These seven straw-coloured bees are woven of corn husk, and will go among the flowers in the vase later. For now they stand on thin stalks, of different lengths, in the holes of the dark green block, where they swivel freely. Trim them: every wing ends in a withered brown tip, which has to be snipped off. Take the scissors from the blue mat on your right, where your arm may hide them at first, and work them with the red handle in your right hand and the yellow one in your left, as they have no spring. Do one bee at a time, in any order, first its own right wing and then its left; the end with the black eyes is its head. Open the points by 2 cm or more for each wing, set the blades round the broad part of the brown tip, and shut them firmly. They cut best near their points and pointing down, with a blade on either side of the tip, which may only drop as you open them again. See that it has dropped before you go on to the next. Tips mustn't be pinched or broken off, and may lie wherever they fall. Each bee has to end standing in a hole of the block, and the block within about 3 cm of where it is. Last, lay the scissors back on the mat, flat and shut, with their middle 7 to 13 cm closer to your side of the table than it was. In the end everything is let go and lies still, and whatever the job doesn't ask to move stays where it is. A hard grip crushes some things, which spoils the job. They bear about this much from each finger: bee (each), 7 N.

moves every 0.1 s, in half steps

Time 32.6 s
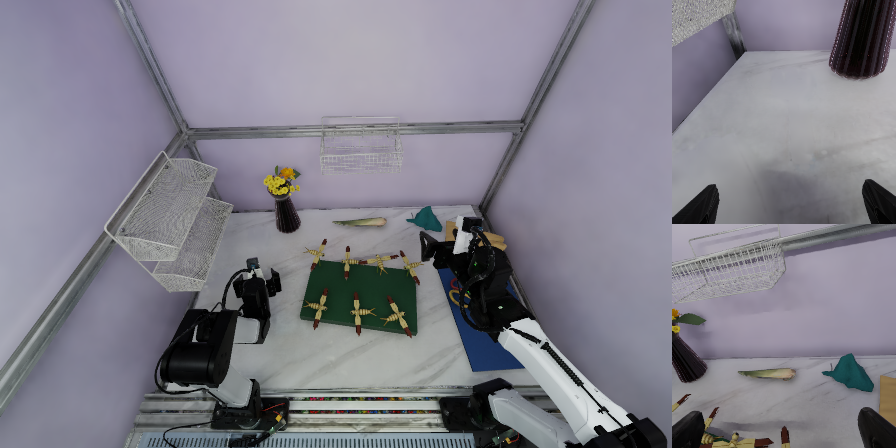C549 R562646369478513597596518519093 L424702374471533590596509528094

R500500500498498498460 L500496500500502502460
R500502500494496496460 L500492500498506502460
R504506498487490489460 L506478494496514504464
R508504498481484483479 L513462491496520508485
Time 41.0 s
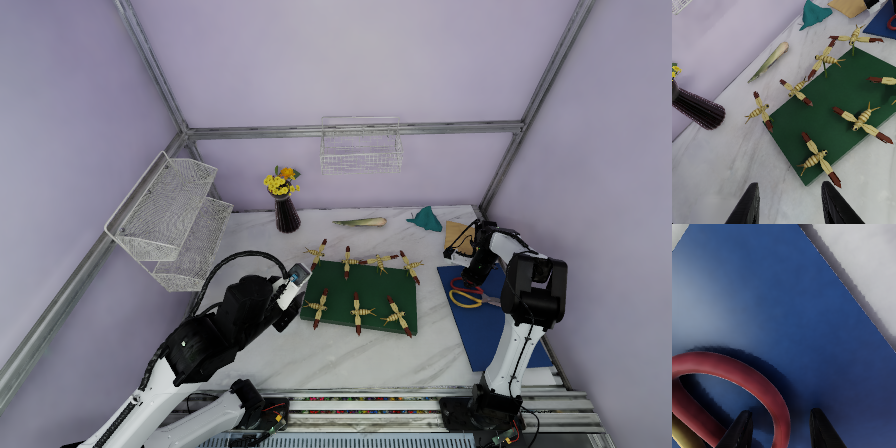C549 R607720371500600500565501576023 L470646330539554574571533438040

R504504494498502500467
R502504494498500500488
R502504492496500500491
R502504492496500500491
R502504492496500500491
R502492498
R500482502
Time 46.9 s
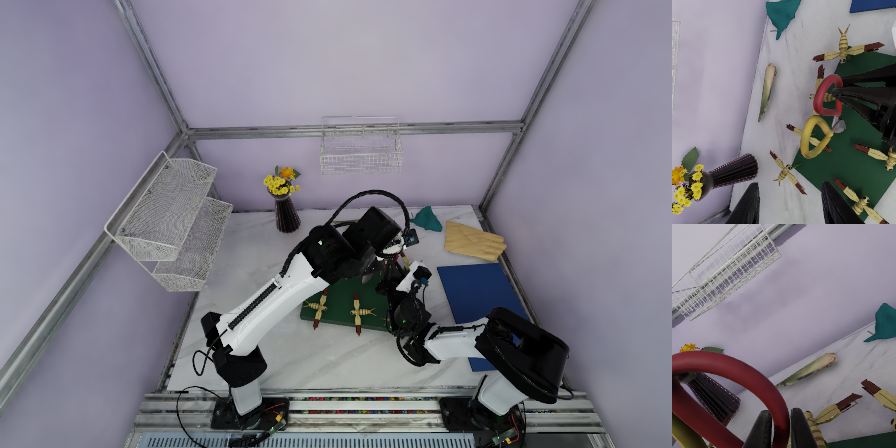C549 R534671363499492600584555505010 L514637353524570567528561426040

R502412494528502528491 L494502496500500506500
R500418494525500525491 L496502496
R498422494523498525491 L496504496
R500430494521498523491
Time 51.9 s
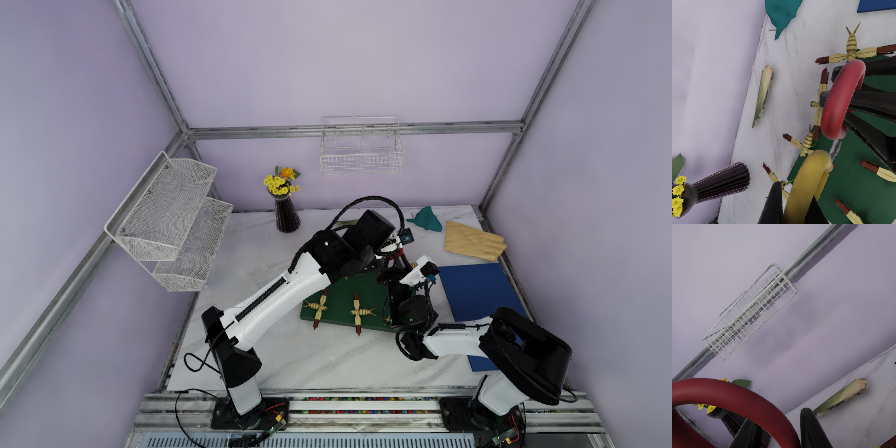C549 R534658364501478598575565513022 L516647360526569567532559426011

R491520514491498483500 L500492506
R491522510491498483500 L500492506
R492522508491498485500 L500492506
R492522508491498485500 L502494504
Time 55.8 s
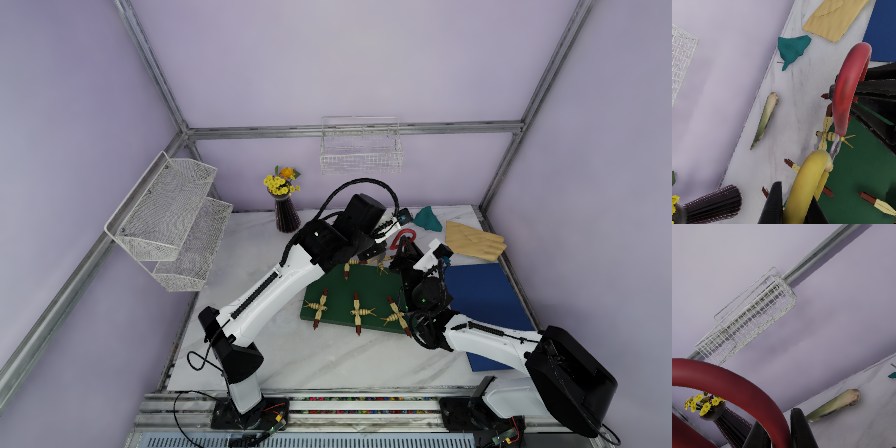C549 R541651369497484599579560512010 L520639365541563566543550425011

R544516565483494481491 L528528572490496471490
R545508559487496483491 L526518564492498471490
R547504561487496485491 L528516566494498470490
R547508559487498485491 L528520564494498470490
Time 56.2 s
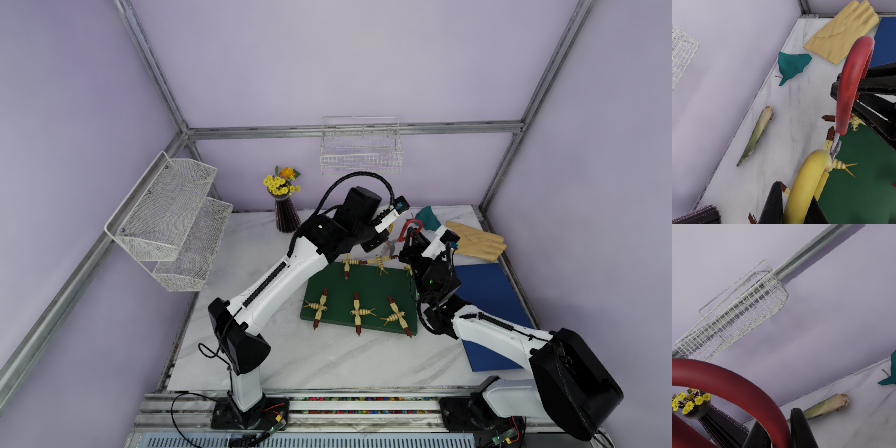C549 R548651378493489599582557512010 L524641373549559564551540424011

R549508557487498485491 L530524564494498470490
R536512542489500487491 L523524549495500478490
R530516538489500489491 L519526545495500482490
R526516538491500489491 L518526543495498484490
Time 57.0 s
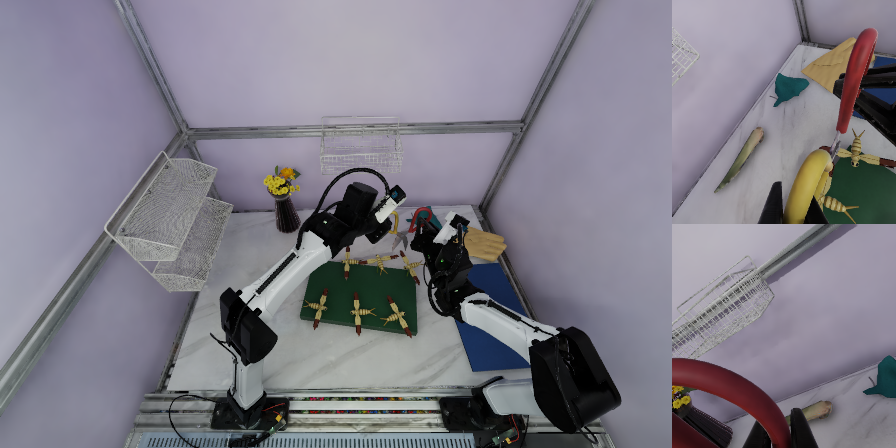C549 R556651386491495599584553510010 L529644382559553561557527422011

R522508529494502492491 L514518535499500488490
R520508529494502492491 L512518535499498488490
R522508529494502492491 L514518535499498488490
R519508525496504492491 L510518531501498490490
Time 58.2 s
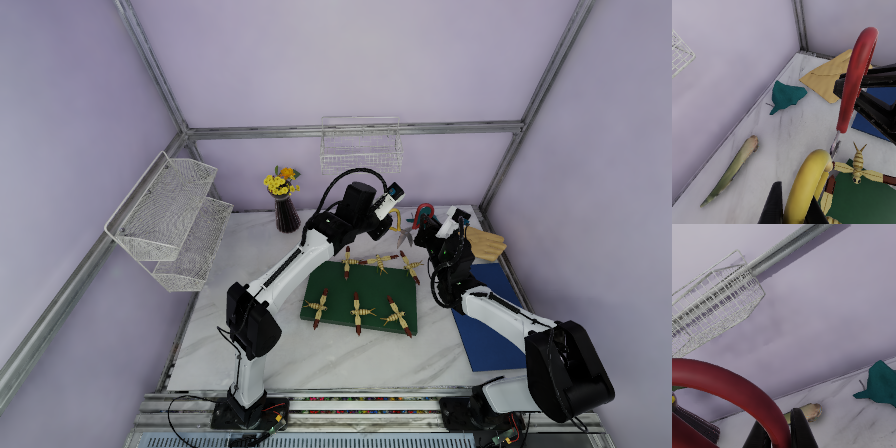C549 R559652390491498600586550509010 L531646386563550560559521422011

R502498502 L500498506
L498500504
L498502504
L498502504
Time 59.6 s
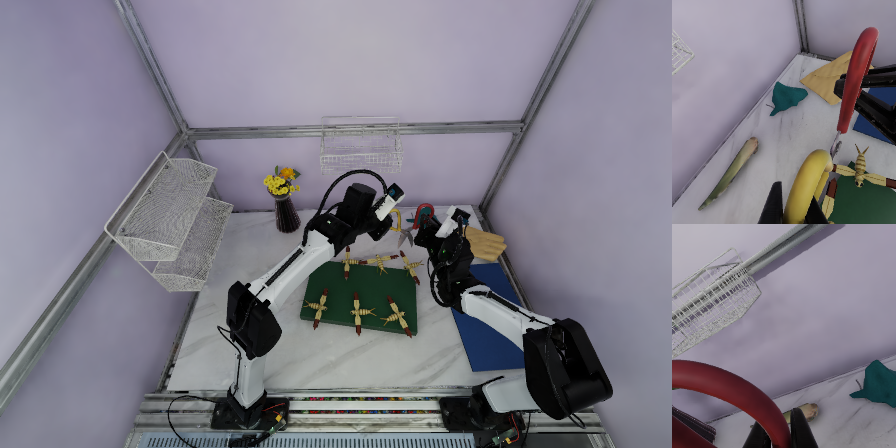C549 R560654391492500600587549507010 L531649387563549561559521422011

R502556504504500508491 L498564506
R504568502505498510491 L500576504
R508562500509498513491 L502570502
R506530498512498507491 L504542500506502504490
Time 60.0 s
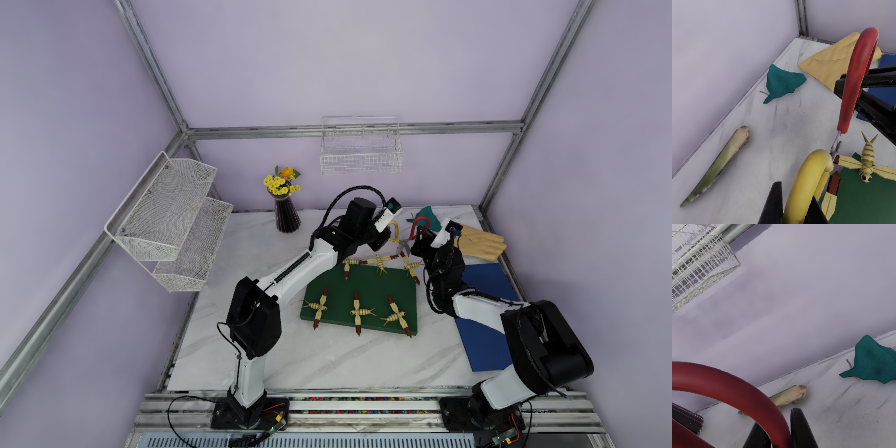C549 R560669392492504600586551505010 L532663388561552560559520422011

R504506498514498501491 L506518500506502506490
R500484496514500497491 L508496498505504510490
R498482494512500493491 L506496498503502512490
R492482492511498483491 L512494497499502520490
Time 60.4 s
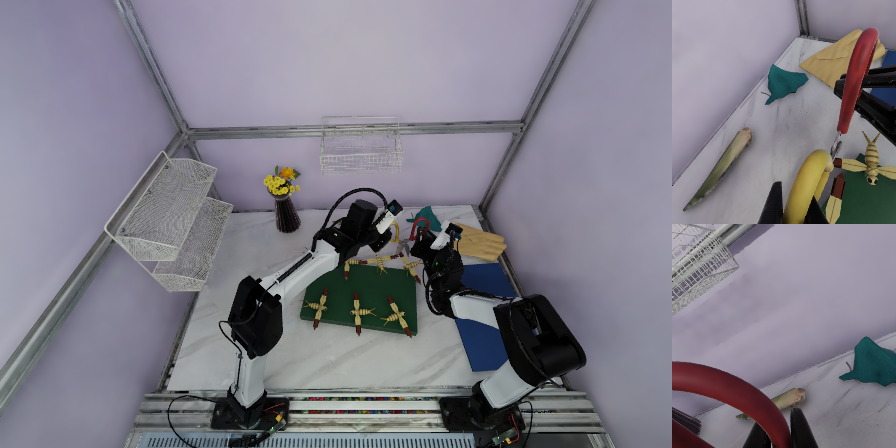C549 R561670393493500600586550506010 L533663389561551561558523422011

R488480491509498475491 L514492495496500528490
R469474488511492475491 L525504483494504528490
R449468485513482479491 L530514472493508524490
R431460480515474483491 L534524462491512518490
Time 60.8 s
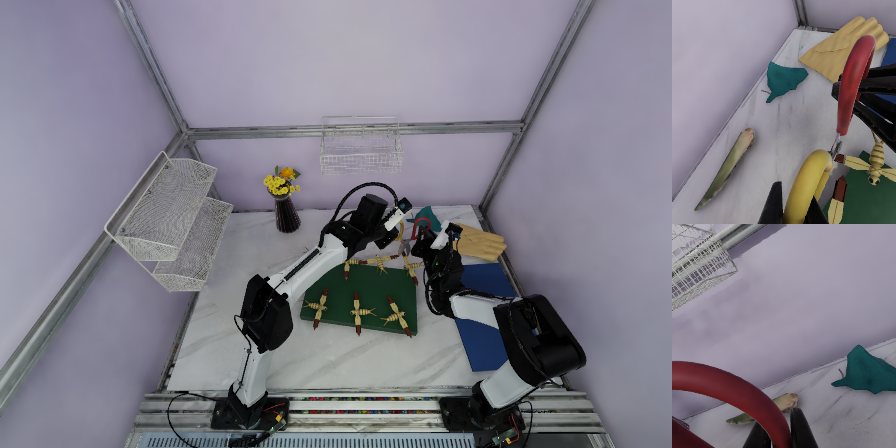C549 R562669393496499600589546504010 L536662389557556560555529421011

R413452477519468479491 L543534456489514515490
R413454477519468479491 L539536456489514513490
R413454477519468477491 L537536456489514511490
R413454477519466477491 L537536456489514509490
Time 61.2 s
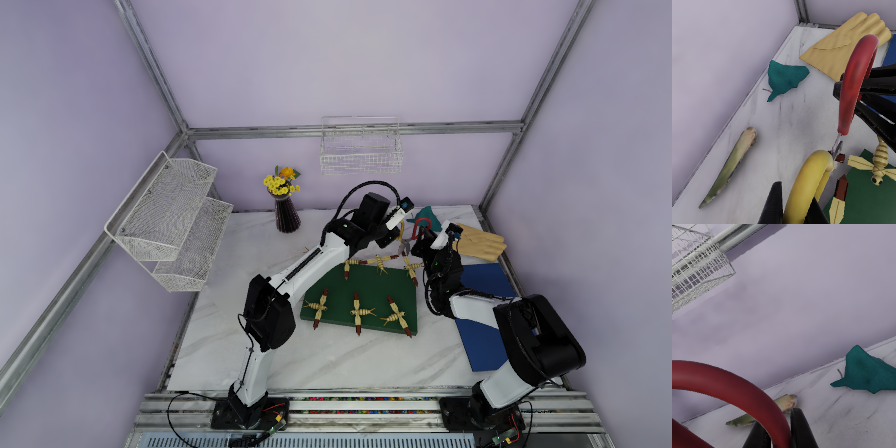C549 R562669393498499600588547503010 L536661390556557560554530422011

R413454477519466477491 L537536456489514509490
R441468485513474483491 L514526471492508506490
R469480490509484486491 L491518485494502500490
R486490493505490490491 L474510495496496496490
R492490496506488506491 L468510492497498484490
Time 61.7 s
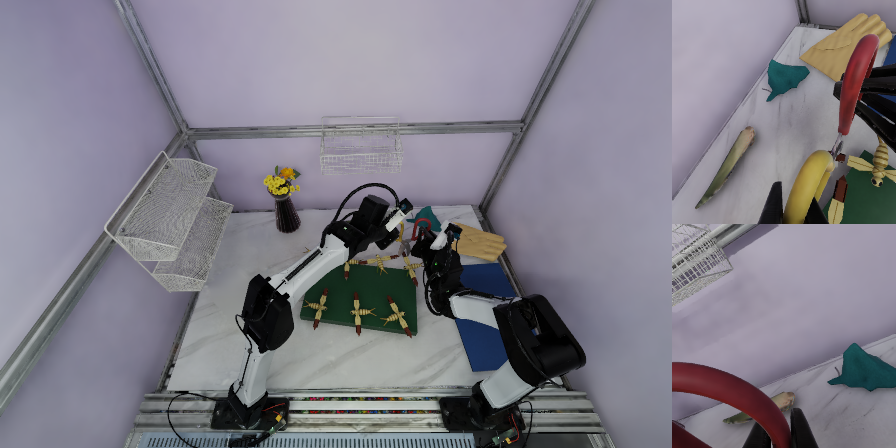C549 R562670393498501600589545502010 L536663389556556561556529422011

R498488496507488522491 L467508488498502472490
R494464494509488523491 L469480488499502476490
R492440492509490519491 L477452489499504486490
R491402485511482511491 L485416475500496496490
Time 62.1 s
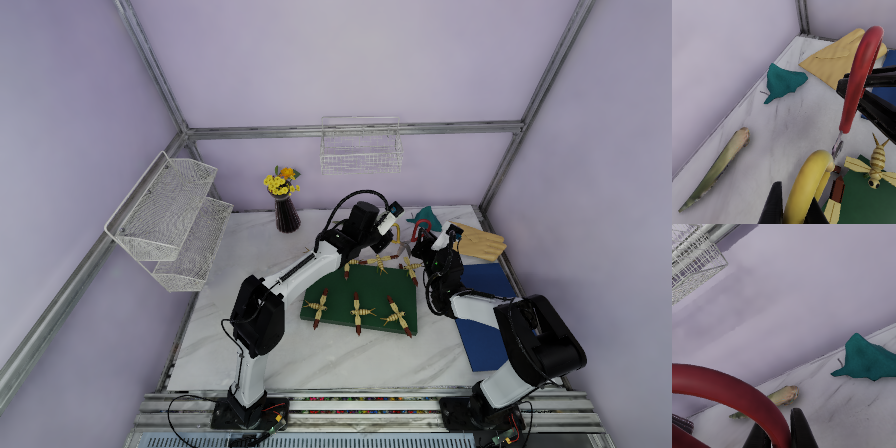C549 R563671393496504600586551501010 L534664389561551561559522422011

R487370481514472509491 L484382459502486498490
R492382461516466509491 L492394433502478500490
R491418443514462507491 L495430412500474502490
R490462437508462504491 L497472408496474506490
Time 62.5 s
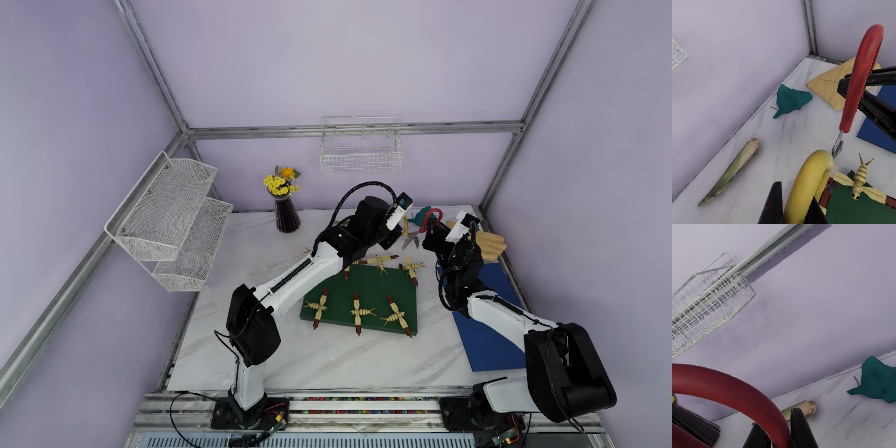C549 R566655388488497599584554512010 L536649382557545569566525429011

R492494431502464502491 L501504406490476505490
R494506434502466502491 L503516410488478505490
R494502436502468502491 L501512414490480503490
R489492451506472502491 L492504435494484504490
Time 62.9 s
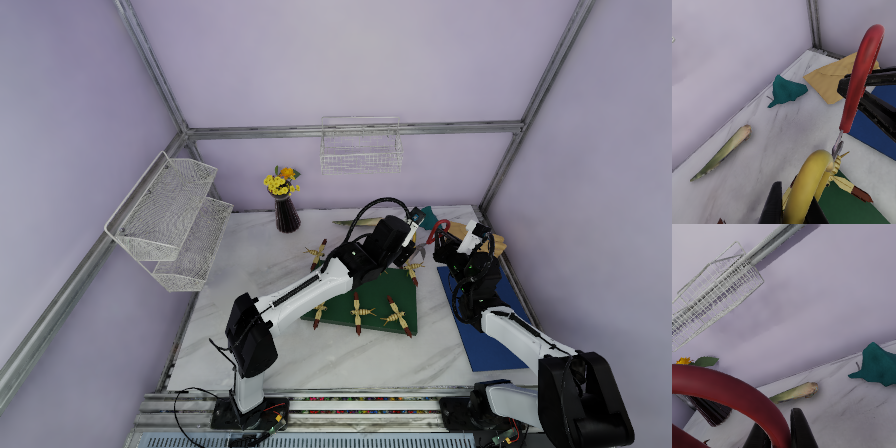C549 R569658380478499597582554519010 L540651370549547574573524436011

R486486457506474502491 L489498441494486504490
R486488461506476504491 L489500445494488506490
R486490459506478504491 L491500445494490506490
R486488461506480502491 L489500451494492506490
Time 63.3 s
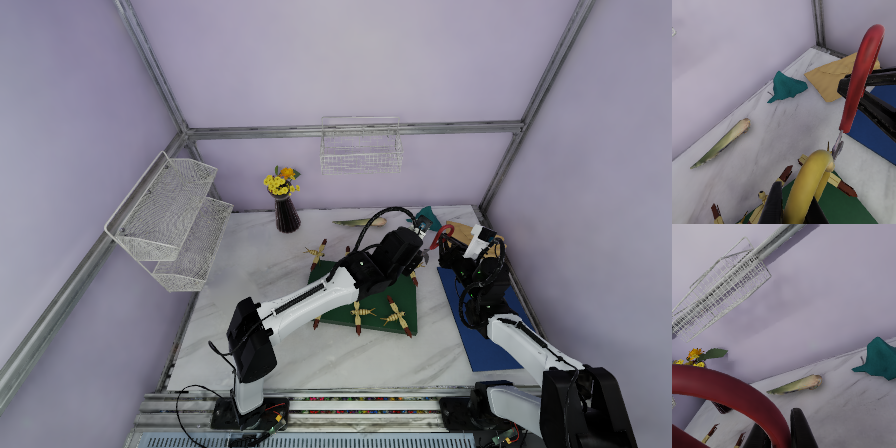C549 R570658376472499596580555524010 L542652365545546576576525440011

R486486467506480502491 L487500455494494504490
R486486469506482502491 L486498459494494504490
R484486473508484502491 L484498465494496506490
R482488473508484502491 L484500465494496506490
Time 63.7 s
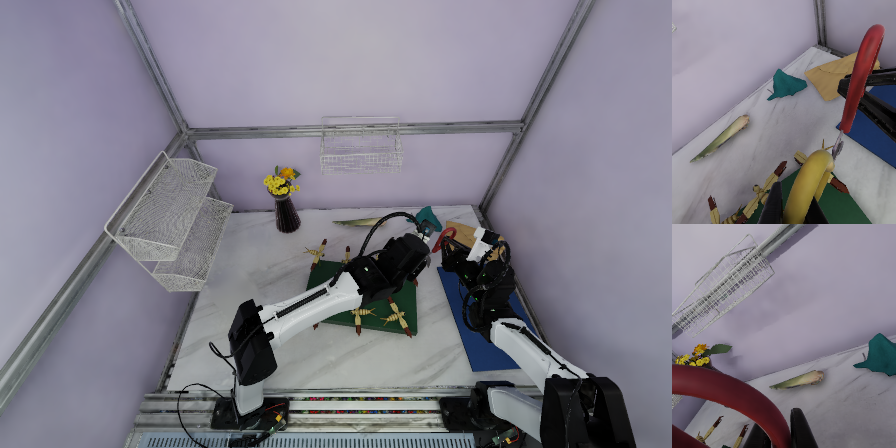C549 R570659374469499595579555526010 L543652362543546578578524443011

R484486473508484502491 L486498465494496506490
R486484471508484502491 L488498461496496506490
R488482473508484502491 L488496467496498504490
R485482479508486502491 L486496473496500504490
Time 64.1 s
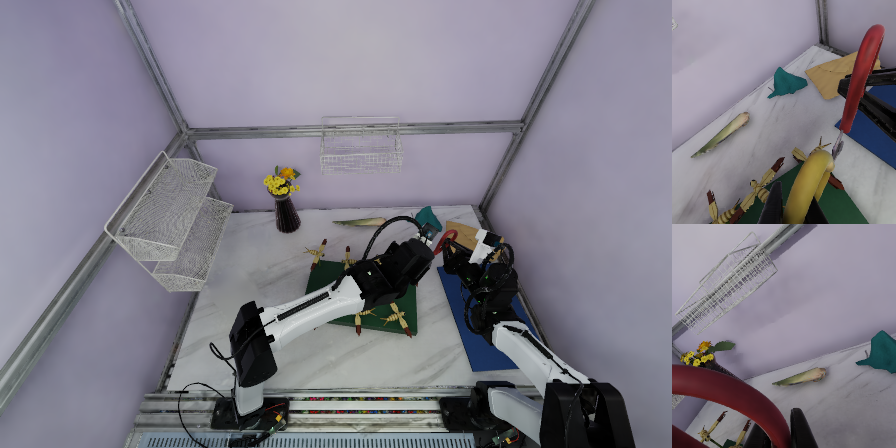C549 R571659372467499595578556528010 L544652360541546579579525444011

R483484483508488502491 L483498477494500506490
R483484483508488500491 L483498479494500506490
R483484483508488500491 L483498479494500506490
R483484483508488500491 L483498479494502506490
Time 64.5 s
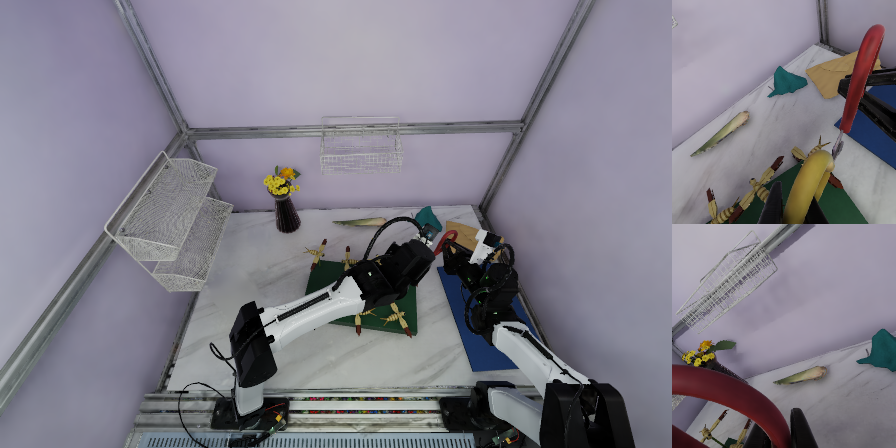C549 R571659372467499594578556528010 L543652359540547579580525445011

R485482485508488500491 L483496481496502506490
R485480487508490500491 L485496485496502504490
R488482491508492498491 L487498489496502504490
R492488496506494498491 L492504492496502504490
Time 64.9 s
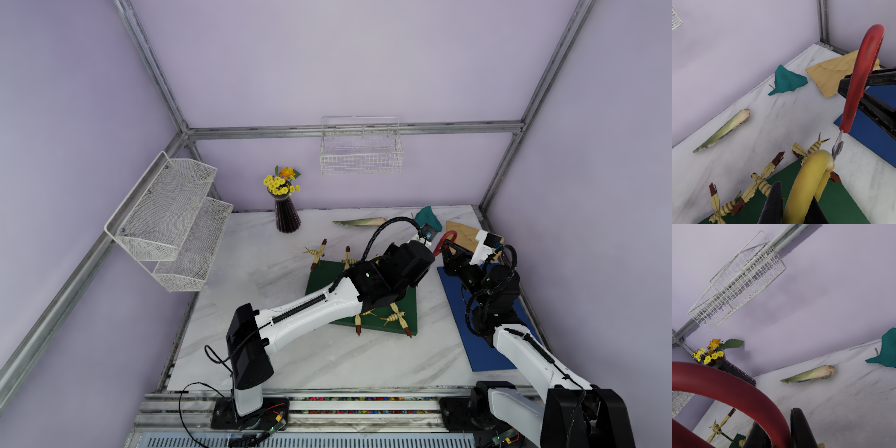C549 R569657370463497593576557532010 L542650357540547579580524445011

R496494498506498498491 L496508496498502506490
R500496500 L498510498498504506490
R502496502 L500510498498504506490
R502494502 L500508500
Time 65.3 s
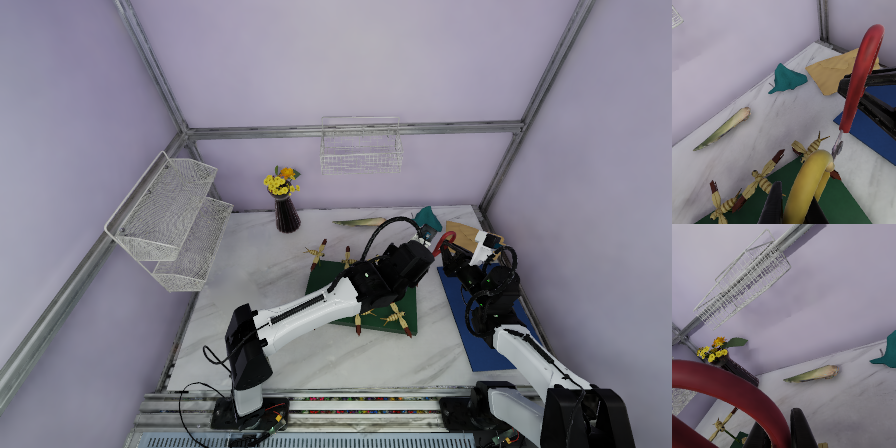C549 R568657370462496592575557533010 L541650357540548578580524445011

R502494504 L500508500
R504496504 L500508500
R504496504 L500508500
R504494502 L500508500
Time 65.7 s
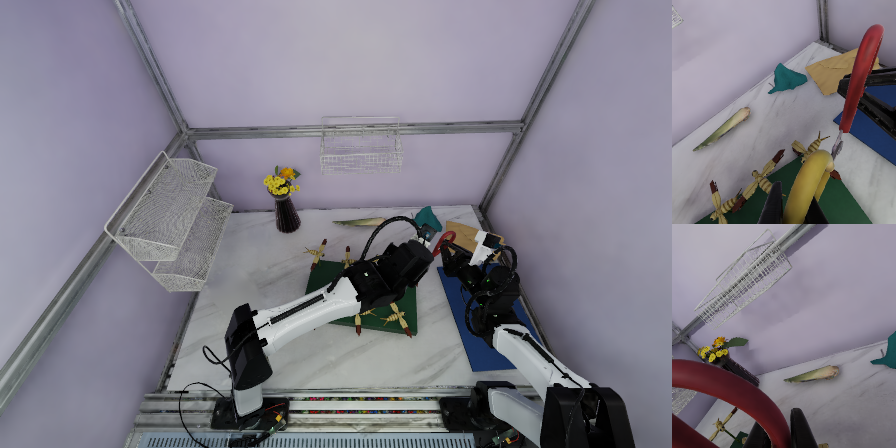C549 R568657370461496592575556534010 L541650357540548578580524445011

R504496502 L500508498
R506494502 L500508498
R506496502 L500508498
R504496502 L500508498
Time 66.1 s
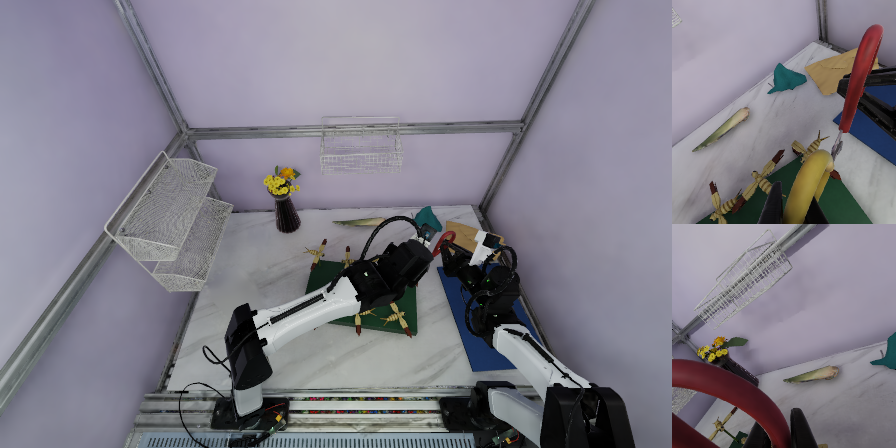C549 R568657370461496592576556534010 L541650357540548578579524444011

R502496502 L500506498
R504496502 L500508498
R504496502 L500508498
R504498502 L500508498
R504498502 L500508498
R500506500500500500491 L496514494500498502490
R494512498 L494520492
R488532495500496500491 L491540487500494502490
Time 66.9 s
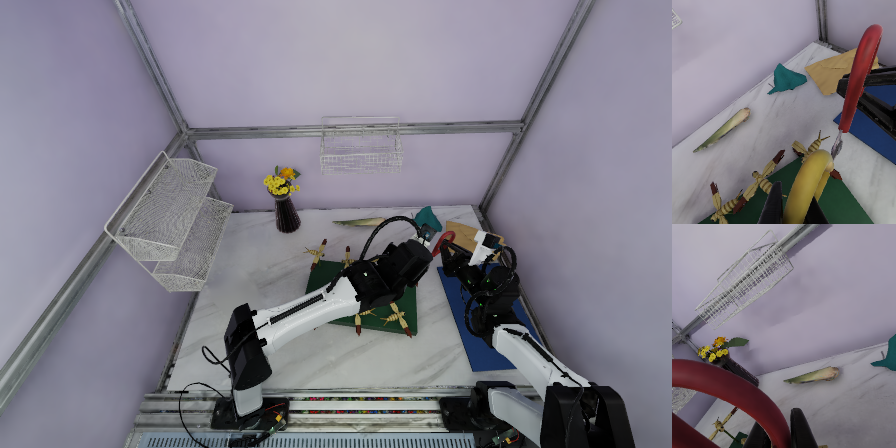C549 R568658370461495592576555535010 L541651357540548578579524444011

R488550495500494500491 L489558483500490502490
R492560498500494500491 L491568487500490502490
R494556498 L494566494500492500490
R496536498504496496491 L498546498502494504490
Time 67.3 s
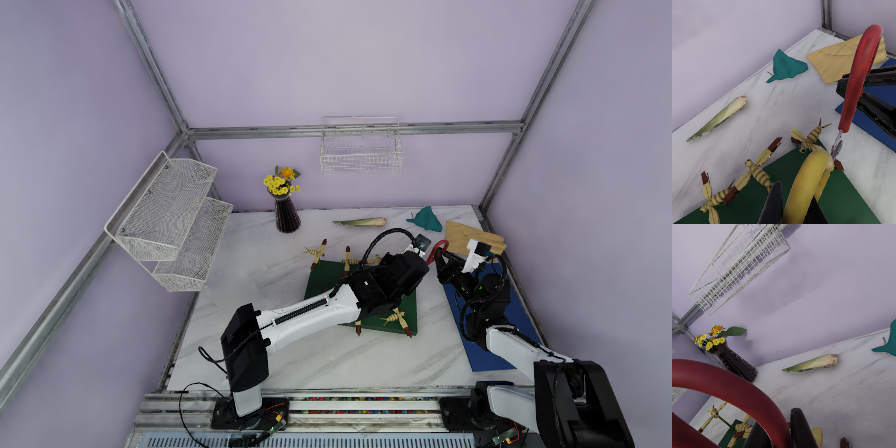C549 R566667370458497591575556536010 L540660356538550578581524446011

R498518498506498492491 L502528498500494508490
R496504496507500490491 L504514498499494510490
R496504494507500488491 L504512498497496512490
R494504492507502480491 L512512503493496518490
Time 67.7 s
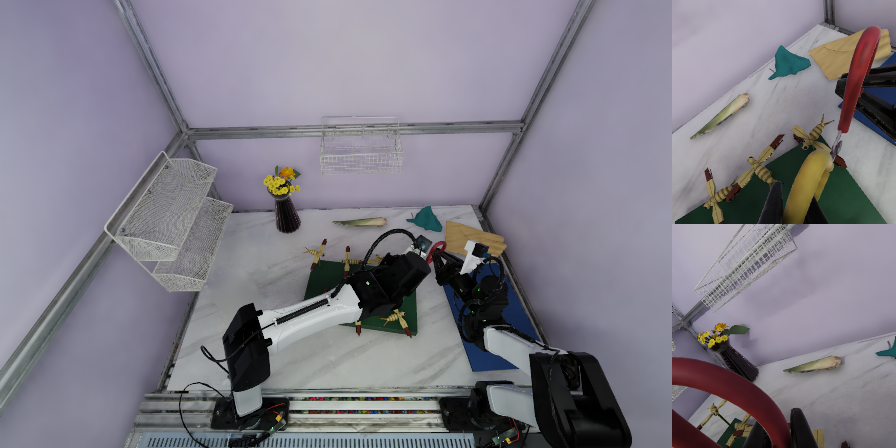C549 R565667369457494590576552539010 L540660356536551578580527446011

R494502492509504475491 L518510503491496524490
R483496485511498475491 L528518500489498521490
R471494480511492479491 L530530494489500515490
R463492476511484483491 L533542490489500509490
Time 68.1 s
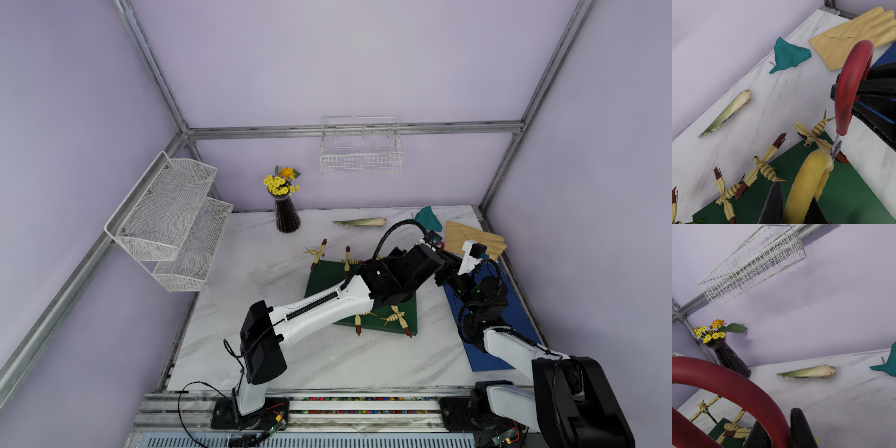C549 R563665369457492590581541542010 L542658357531557576577533445011

R456486471511480487491 L539550488490502505490
R461488474508480492491 L539550488490502501490
R463488476508480492491 L537550488490502499490
R463490476508480492491 L537552488492502500490
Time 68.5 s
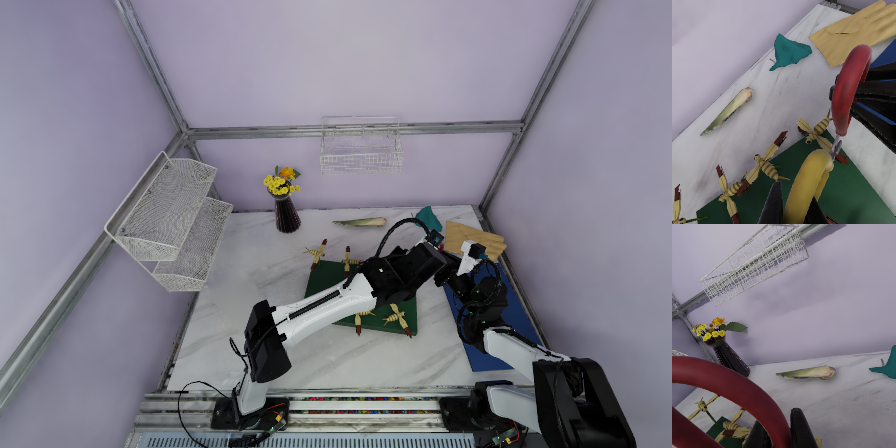C549 R563665368457492590582540542010 L542658357529558576576534445011

R463488476508480492491 L537552488492502500490
R477498483502486496491 L527546492494500496490
R491506489498492500491 L514540493498498494490
R504514498494498504491 L502532496500496492490
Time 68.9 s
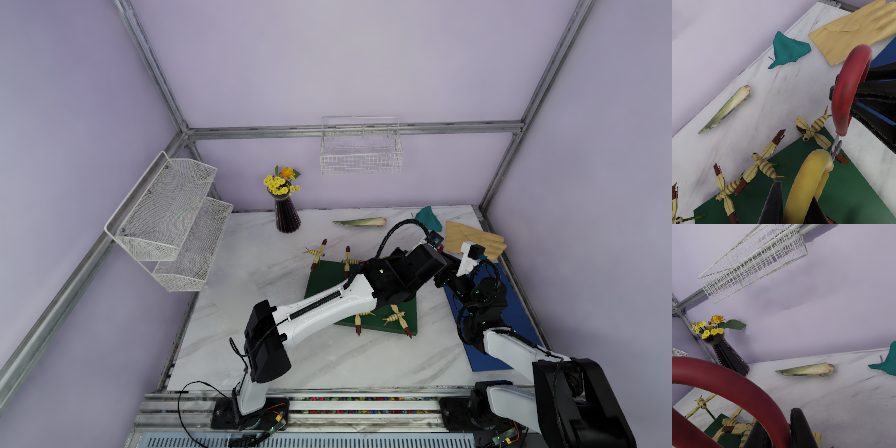C549 R563666368457494590582540542010 L542660357529559576577533445011

R516516505489504509491 L492520500505496490490
R521512511485502523491 L484516497511496481490
R525512513480500537491 L480516495516498469490
R521498511480500535491 L484498495513498475490
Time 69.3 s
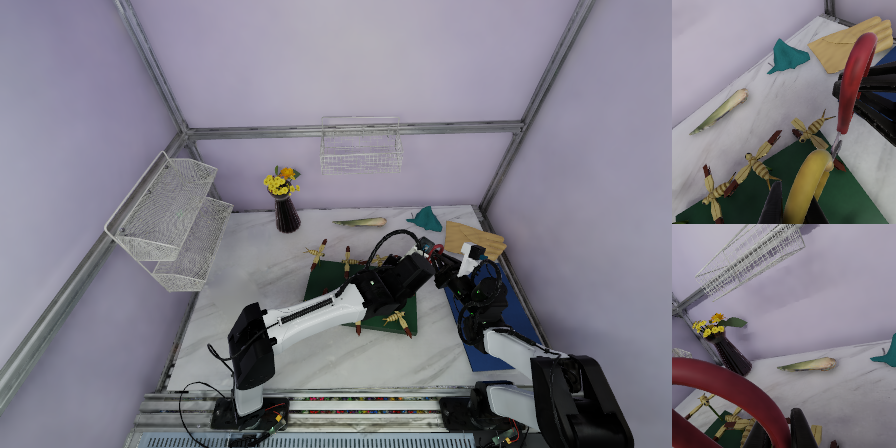C549 R564668368456495590579546541010 L540662355535552578580526447011

R518478507486502527491 L494476498509500484490
R505450512489496515491 L494452498504492492490
R493428520489488511491 L484434497505484490490
R470434538488478507491 L467440510503474488490
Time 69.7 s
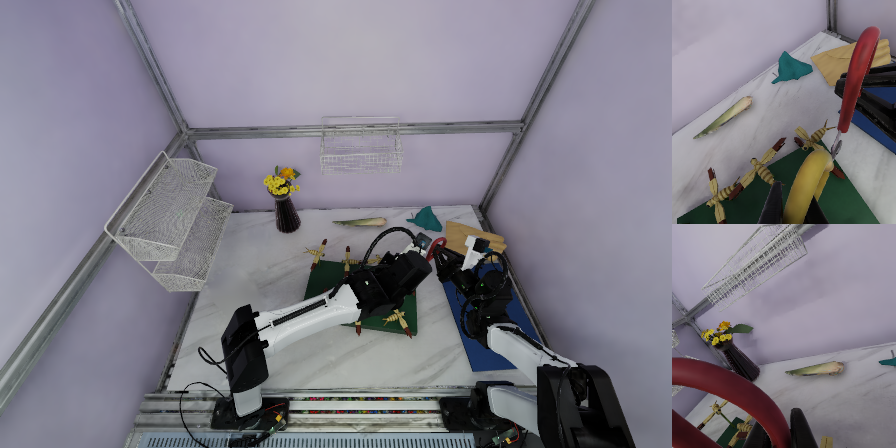C549 R563660370453494588576548543010 L539655356535548580583524450011

R453456551486472503491 L451464521501468488490
R449484553482474503491 L449488523497468488490
R443498557482474499491 L448502525495468488490
R445500555482476499491 L450504525495470490490
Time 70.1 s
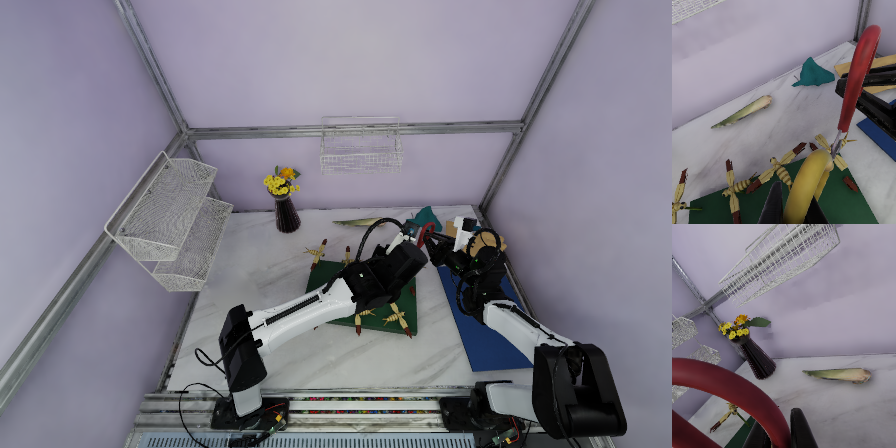C549 R555656378441498581570548553010 L532651360526546585591518462011

R449496553486478499491 L450502525497470490490
R464498540486484501491 L463502516498476492490
R472498532488488501491 L469502512498480494490
R476498529488490501491 L473500512500482494490
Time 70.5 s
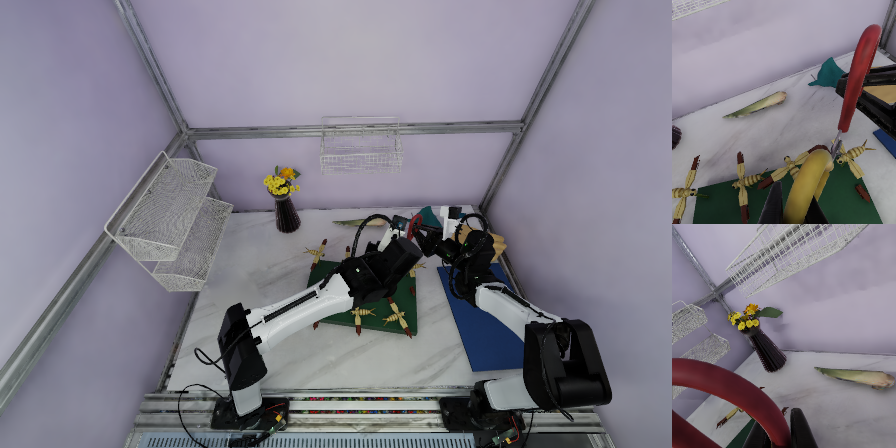C549 R548655384433502574566547559010 L527651363519547586595514472011

R476496531488490501491 L473500512500482494490
R480500529488492501491 L479502509500486496490
R485502525488494501491 L482502507500488496490
R489502521488496501491 L484502507500488496490
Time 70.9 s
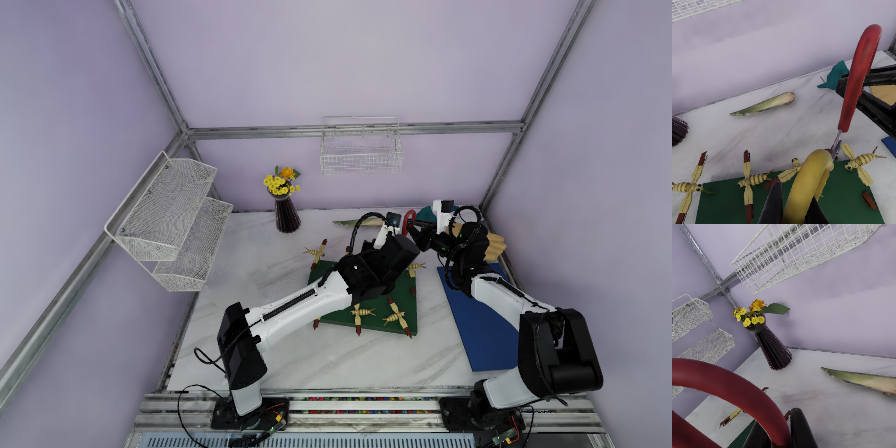C549 R545655387429503570563547562010 L524651365515546587597512477011

R489502521488496501491 L486504507500490498490
R489502521488496501491 L486502505500490498490
R489502523488496501491 L486504507500490498490
R495504520488498503491 L490504503498492498490
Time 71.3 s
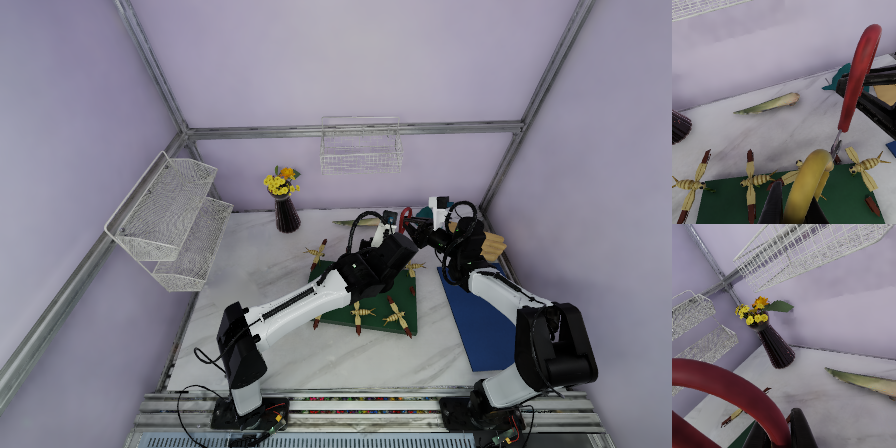C549 R542654389427504568562546564010 L522650366513546588598511481011

R499506516488500503491 L494504502500494500490
R503506512488502503491 L496506500
R505506512490502503491 L498506500
R505506512490502503491 L498506500
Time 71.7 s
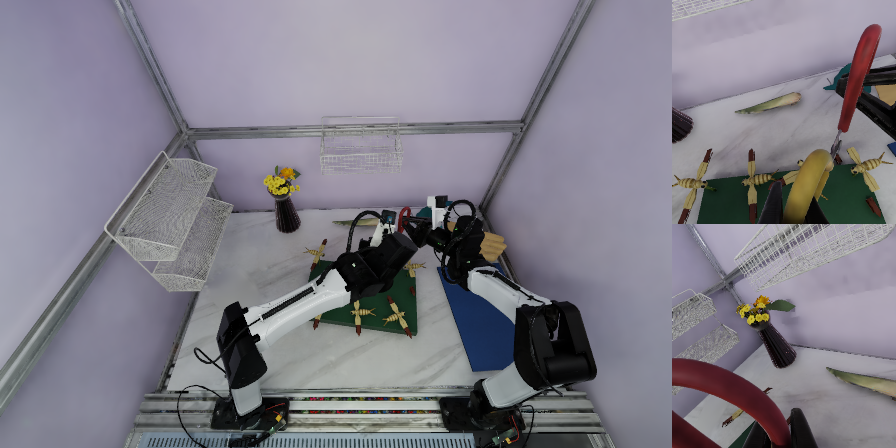C549 R542654389426504567561546564010 L522650367512546588598510481011

R505506512490502503491 L498506500
R505506510490502503491 L498506502
R506508508490502503491 L498506502
R504508504492504504491 L498506502
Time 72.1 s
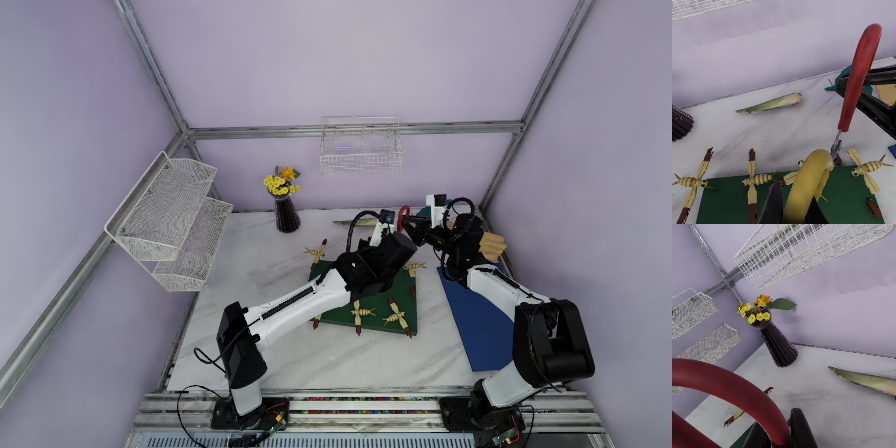C549 R541654390425505566560548564010 L521650367511546588598509483011

R506506504494504504491 L498506502
R506504504496504502491 L498506502
R504504502 L500506500
R504504502 L500506502
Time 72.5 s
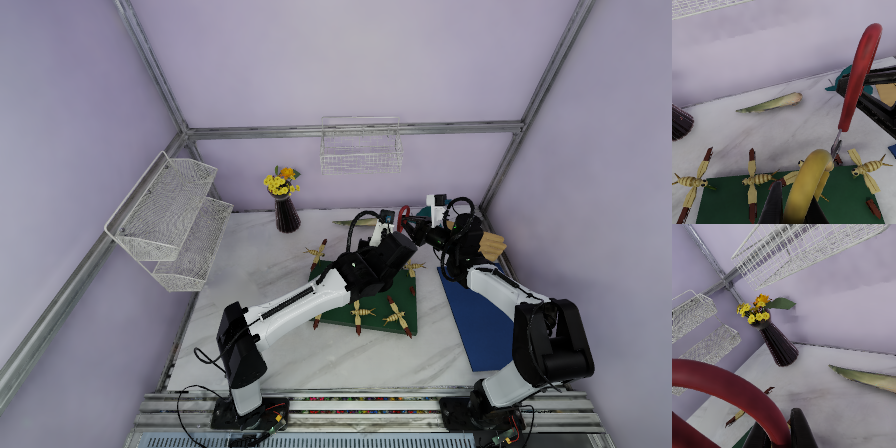C549 R541654390425506566560550563010 L521650367511546588598509483011

R504504502 L498504502
R504502502 L498504502
R504502502 L500506502
L500504500
L498504500
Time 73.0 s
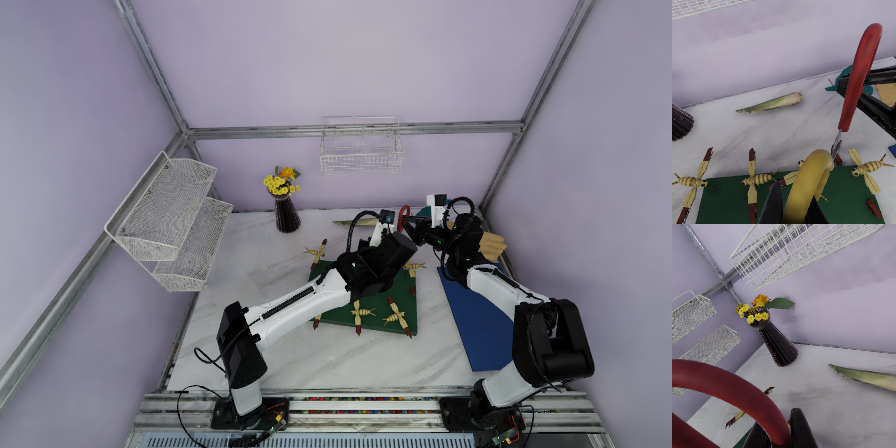C549 R541655390426506567560550562010 L521650367511546588598509483011

L498504500
hold
hold
hold
hold
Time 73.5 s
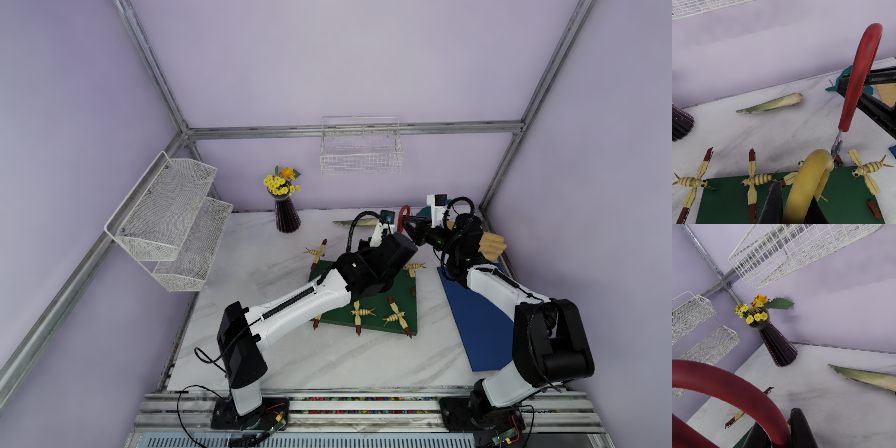C549 R542655390426506567560550562010 L522651367511546588598509483011

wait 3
R496504502498498498491 L496504504498498500490
R492506506496496496491 L494504506496498496490
R481512515492494492491 L485512513492494492490
R473518524489490485491 L479518519489492485490
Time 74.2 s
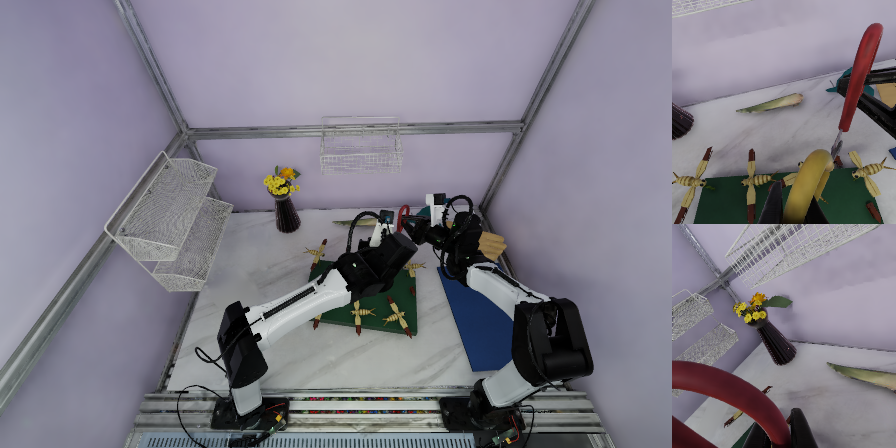C549 R541655392426509566561550561010 L521651368510546588599508485011

R464530532485486481491 L475530525483488481490
R462540530483484479491 L475538523481490477490
R469542522483486479491 L479540517481490479490
R477544511487488483491 L487540509483494481490
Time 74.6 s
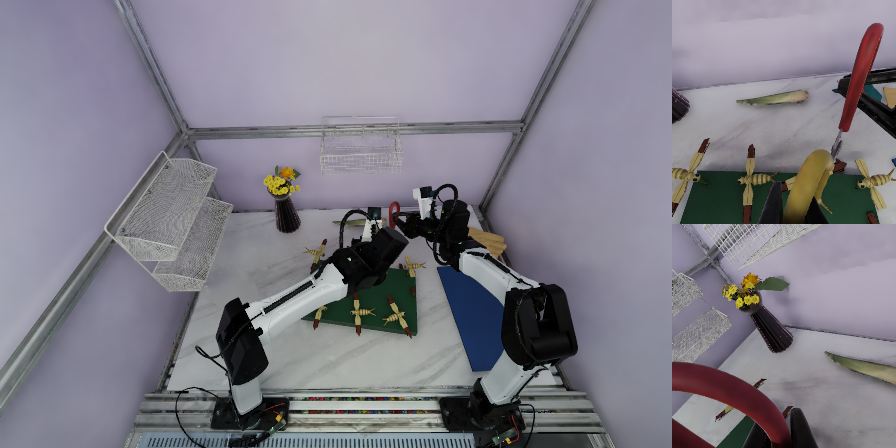C549 R536659397424520561562550561010 L517655372508550586600498492011

R486538505491490487491 L494534504487496487490
R490534501494492492491 L498532502489498489490
R492530504496492492491 L498528504490500491490
R492524504498492494491 L498524504490500491490
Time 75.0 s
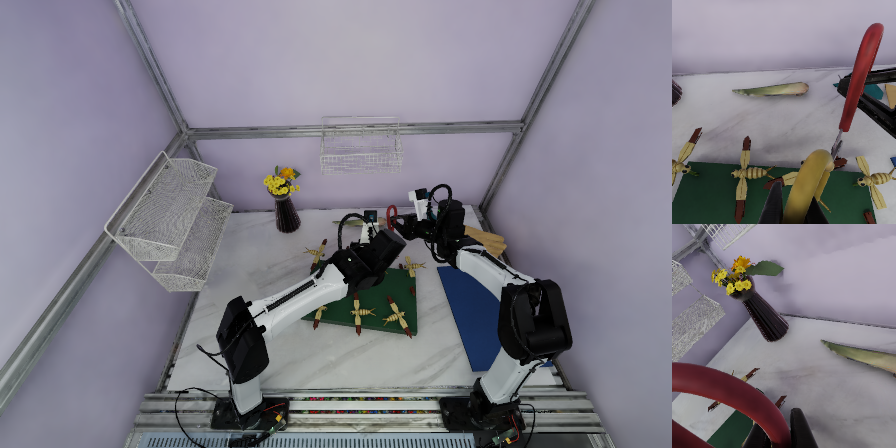C549 R535664398424526559563550560010 L517660372509553585600494494011

R492520502502492494491 L500520506490502495490
R494518498506490494491 L504518506490502499490
R494516496508490494491 L504514506490504499490
R494510496506492496491 L504510504490504499490
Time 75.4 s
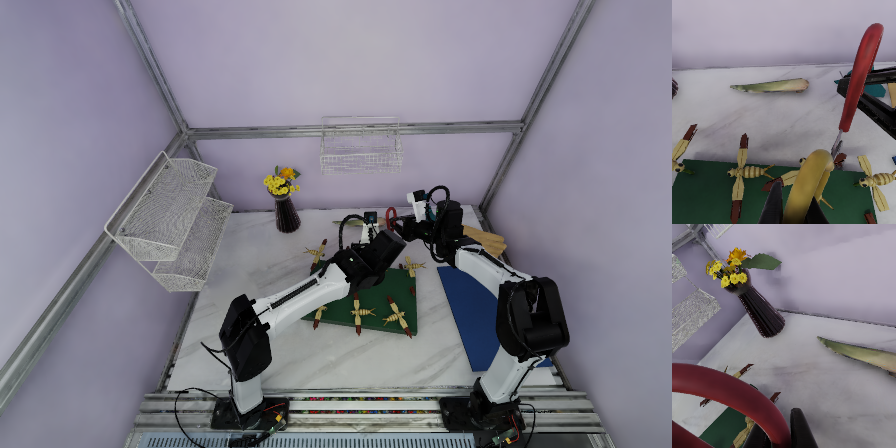C549 R536666398424527559564547561010 L518662373508554584600493494011

R494506494504492498491 L500506502492504500490
R494506494504492500491 L500502500492504500490
R494506494502492500491 L500502500492504500490
R492506494502492500491 L500502500492504500490
